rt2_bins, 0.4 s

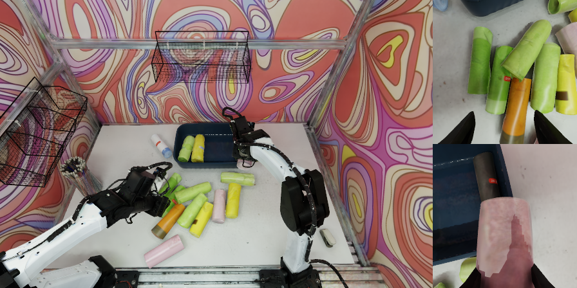R 435 -184 142, 47 -11 -88, -23 -97 0, 41. L 240 142 134, 47 -27 -84, -45 -89 3, 63. Camera -119 -61 885, 63 0 -77, -1 -100 0

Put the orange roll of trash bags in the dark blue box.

0 173 156 113 125 120 147 255 82 142 118 125 119 112 78
